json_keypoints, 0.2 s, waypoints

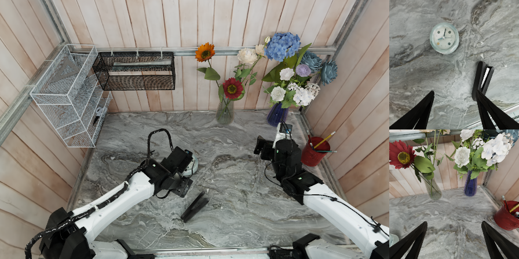R 365 -244 228, 94 -12 -33, -15 -99 -8, 94. L 249 121 141, 39 -12 -91, -51 -85 -10, 74. Camera -115 59 883, 64 -1 -77, -3 -100 -1
{"right": {"points": [252.9, -230.1, 268.0, 374.0, -188.3, 233.0, 356.6, -300.4, 223.9]}, "left": {"points": [202.3, 135.8, 250.5, 224.7, 81.1, 136.0, 272.9, 161.2, 145.7]}}

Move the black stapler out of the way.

{"left": {"points": [192.1, 104.9, 247.3, 185.6, 61.5, 126.3, 240.2, 136.2, 132.1]}}
